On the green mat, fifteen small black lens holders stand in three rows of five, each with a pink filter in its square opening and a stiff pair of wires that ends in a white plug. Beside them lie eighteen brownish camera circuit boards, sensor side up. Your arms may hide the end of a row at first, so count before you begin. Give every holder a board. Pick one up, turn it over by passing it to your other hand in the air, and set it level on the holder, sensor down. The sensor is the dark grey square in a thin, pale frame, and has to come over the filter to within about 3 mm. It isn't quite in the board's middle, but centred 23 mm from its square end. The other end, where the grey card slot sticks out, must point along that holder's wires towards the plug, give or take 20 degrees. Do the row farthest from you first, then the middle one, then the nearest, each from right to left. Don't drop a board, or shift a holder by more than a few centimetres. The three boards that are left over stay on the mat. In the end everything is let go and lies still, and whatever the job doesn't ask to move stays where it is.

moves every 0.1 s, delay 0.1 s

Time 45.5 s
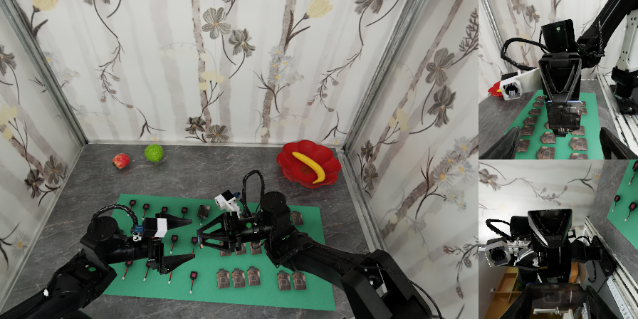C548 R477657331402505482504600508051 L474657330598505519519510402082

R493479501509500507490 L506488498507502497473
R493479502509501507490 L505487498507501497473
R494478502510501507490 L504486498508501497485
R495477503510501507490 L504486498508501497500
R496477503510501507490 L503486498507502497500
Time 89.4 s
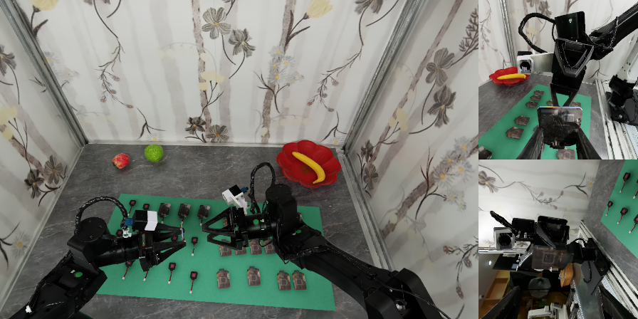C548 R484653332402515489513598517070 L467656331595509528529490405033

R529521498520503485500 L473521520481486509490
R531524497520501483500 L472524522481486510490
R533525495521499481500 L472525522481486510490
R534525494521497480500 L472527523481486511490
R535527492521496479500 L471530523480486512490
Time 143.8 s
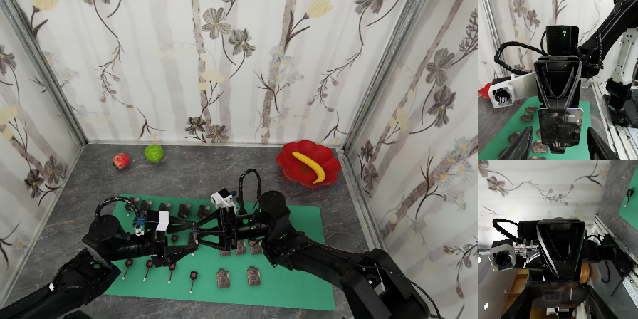C548 R475652331402501482501600499051 L476654331598500518518500402056

L500504500
L500504500
L500504500
L500504500
L500503500
L500503500
L500503500
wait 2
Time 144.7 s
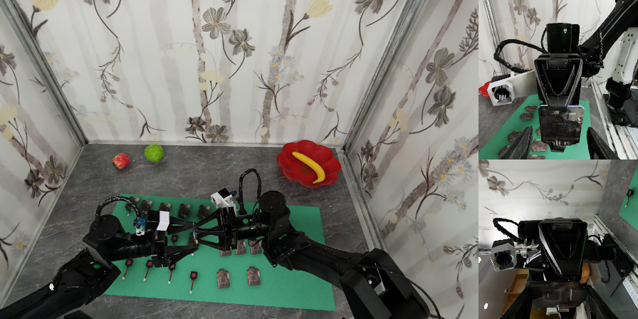C548 R475652331402501482501600499051 L476655331598501518518499402056

hold
L500501500500500500468
L500501500500500500468
L500501500500500500483
L500501500500500500492
L500501500500500500492
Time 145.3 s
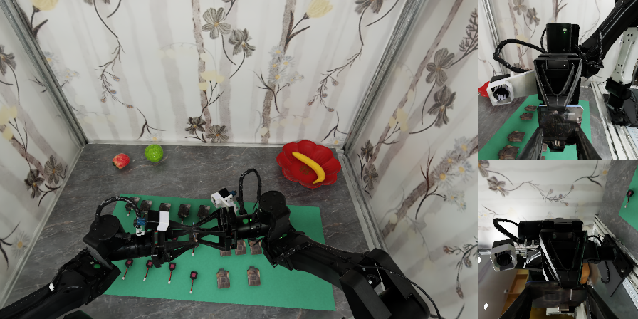C548 R475652331402501483501600499051 L476655331598501517517499402033

L500501500500500500492
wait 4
R500501500499500499525
R500501500499500499525
R500500500499500500517
hold
R500498500
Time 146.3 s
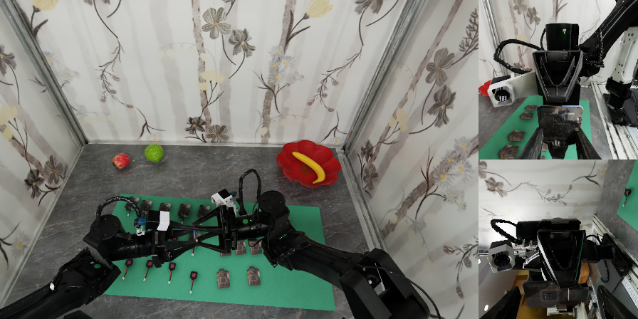C548 R475653331402502483502600498075 L476655331598501518518499402033

R500498500
R505498501 L494500499
R511498502 L489500498
R514499502506502498500 L487499497496498501490
R516501503510503496500 L487498496493497502490
R517503502514504493500 L488501496488496504490
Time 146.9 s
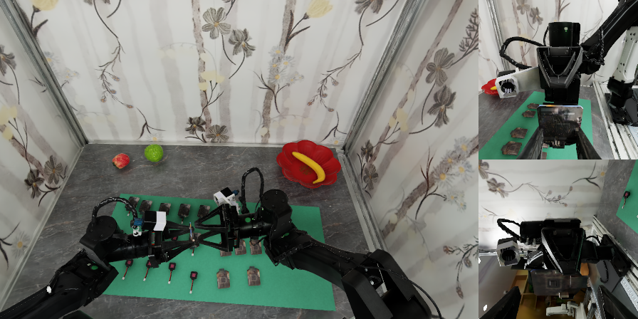C548 R478651332401503484502600502075 L474654330598501520520499402033

R517508505516504491500 L487507499484495505490
R519514509516505489494 L486510503481493506490
R521518511517505488494 L484509504480493506490
R523523513517504486500 L484509506481492506490
R524524513517503485500 L483510506481492507490
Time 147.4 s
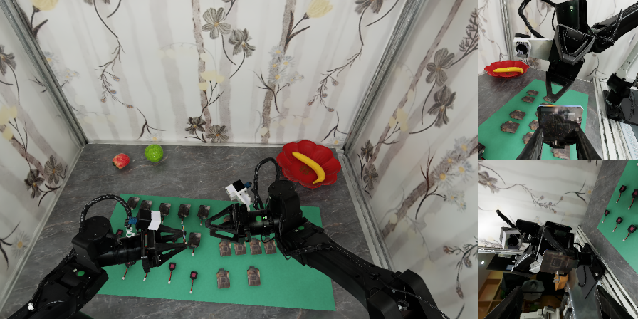C548 R485653336402516492514596523070 L468658330596512526528484405033

R526526515518502483500 L483515507480491508490
R528529515519501481500 L483516508479490508490
R529532516519499480500 L484519509479490509490
R528536516518498478500 L484520509479490509490
R528542515515496476500 L485521510480490510490
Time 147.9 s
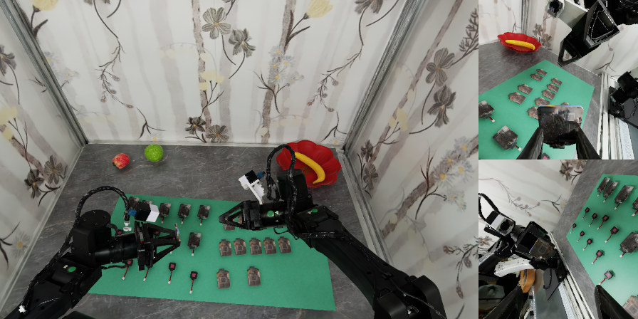C548 R495657344406535503532582548070 L463665334590529533542466416033

R528543514514494475500 L485521510481489511490
R528541514514493475500 L487521510481490512490
R528540514514492475500 L486521511482489512490
R528540513512490475500 L487520511483489512490
R528540514511490475500 L487520510483489513490
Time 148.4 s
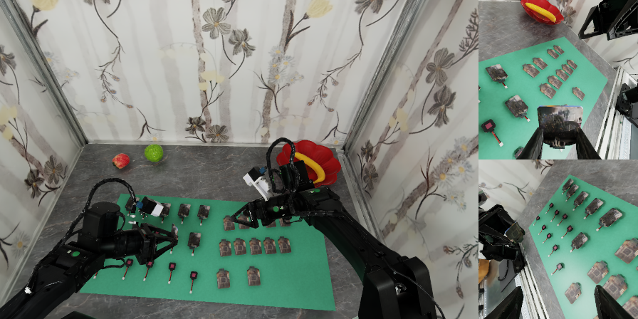C548 R504668353419559509549557566070 L458675339579550535558456432033

R528539514510488475500 L488521510483489513490
R529539512509488475500 L489520510483489513490
R529538512508487475500 L490521509483489513490
R529539512507486475500 L490520508483489514490
R528539512506485475500 L490520508483489514490
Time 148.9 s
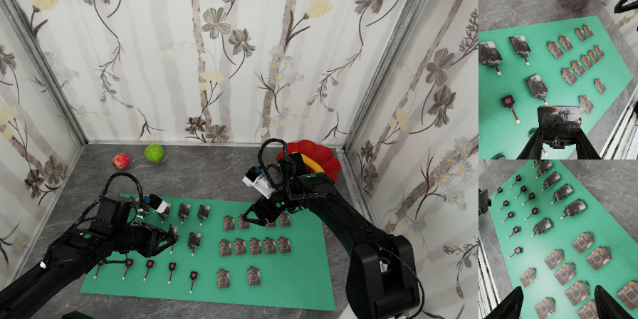C548 R512678362438577512551529581070 L455685343564570532574456449033

R528540512504484475500 L490520508484489515490
R528540511503483475500 L490521507484489516490
R529539510503483475500 L490522506484489516490
R529540509501482476500 L489522506484489517490
R529540508499481476500 L489522506484489517490
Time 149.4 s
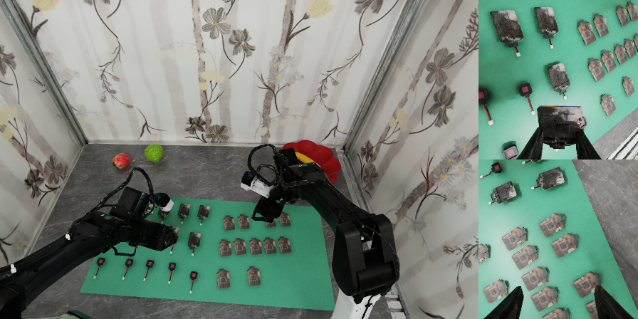C548 R520689371459590512538505592070 L452695347545586524587465464033

R528541508498480477500 L489522504484489518490
R527540505497481478500 L489521502485490517490
R523532497495485482500 L490515499488492514490
R520529495494486484500 L490513497489492513490
R517526494493486485500 L491510496489493513490
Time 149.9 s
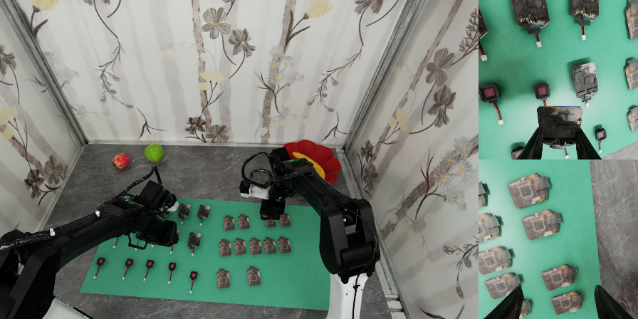C548 R526699377478597510518494598070 L451703350527595515594478476033

R515527493493486486500 L492510496489493513490
R513524489492490488500 L493507494491494510490
R512523486491490489500 L492506492491494510490
R510520487491490489500 L492504491490495511490
R509521487491489488500 L492505493490495512490
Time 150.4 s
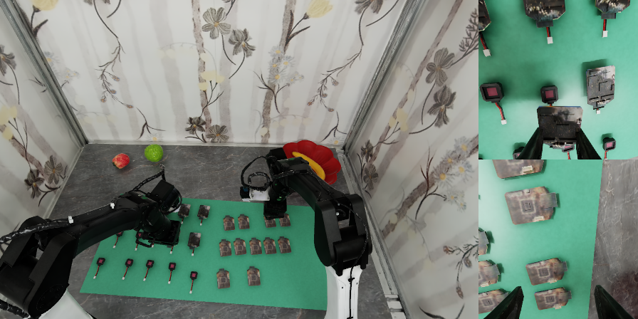C548 R530703381488599510505491599070 L451707351515598510597487481033

R508522485490488488500 L492505492489495512490
R507520482490491490500 L491504490491495510490
R507519482490491490500 L490503489491495510490
R507519481490491489500 L490503489490495511490
R507518482490493491500 L491502490491496510490
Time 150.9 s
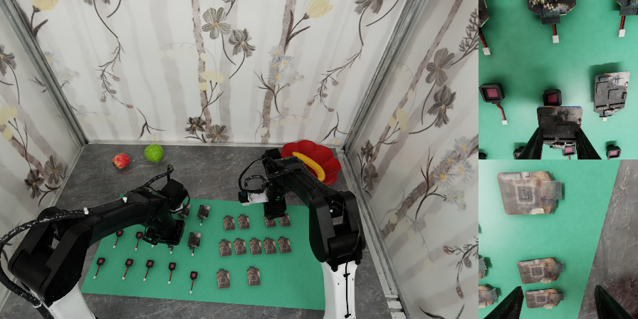C548 R530706382495600509493491599070 L451709352506600505599495484033

R506517481490495493500 L491501490492496508490
R507515481490497494500 L490499488493497506490
R507513481490498495500 L491498489494497505490
R506513481490499495500 L492498490494497504490
R506513481490499496500 L492498491495497504490
